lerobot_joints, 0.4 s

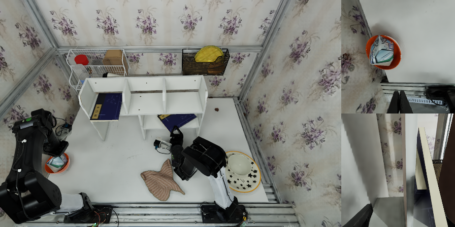R joints 43 121 33 85 41 -86, 382 -89 102, 100 4 0, 1 -5 100, 72. L joints 26 79 75 -79 -11 39, 207 440 183, 4 23 -97, -20 -95 -24, 0. Camera -138 -65 864, 65 0 -76, 0 -100 0
{"right_j1.pos": 43.2, "right_j2.pos": 120.6, "right_j3.pos": 33.5, "right_j4.pos": 85.1, "right_j5.pos": 41.5, "right_j6.pos": -85.8, "right_grip.pos": 81, "left_j1.pos": 25.7, "left_j2.pos": 78.9, "left_j3.pos": 75.2, "left_j4.pos": -78.8, "left_j5.pos": -11.1, "left_j6.pos": 38.5, "left_grip.pos": 0}

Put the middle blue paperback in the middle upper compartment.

{"right_j1.pos": 45.3, "right_j2.pos": 114.2, "right_j3.pos": 30.1, "right_j4.pos": 75.4, "right_j5.pos": 44.4, "right_j6.pos": -84.9, "right_grip.pos": 81, "left_j1.pos": 25.7, "left_j2.pos": 78.9, "left_j3.pos": 75.2, "left_j4.pos": -78.8, "left_j5.pos": -11.1, "left_j6.pos": 38.5, "left_grip.pos": 0}
